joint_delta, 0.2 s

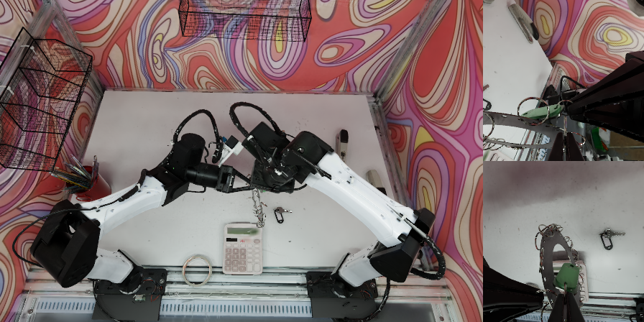R joints 51 88 94 -79 5 58, 213 -70 238, 24 17 -96, -13 -97 -20, 2. L joints -36 83 48 10 58 -45, 212 -31 225, -12 -97 -22, -42 -15 90, 2. Camera -123 -5 932, 50 0 -87, 1 -100 1

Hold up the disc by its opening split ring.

R502505507498502503498 L497502502499500501498
